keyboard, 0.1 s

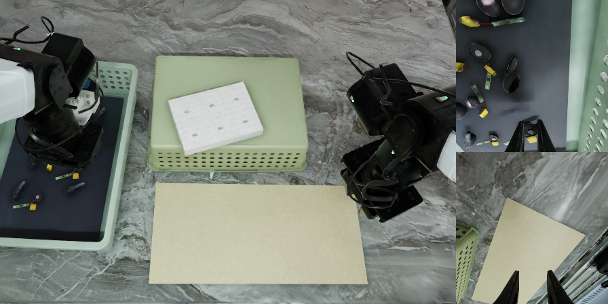R 235 595 213, -1 100 -1, 44 0 -90, 30. L -217 664 294, -1 100 -3, 98 0 -18, 13. Camera 712, 5 90 44, 100 -6 0

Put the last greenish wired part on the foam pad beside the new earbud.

R> x1 L> f4 x5
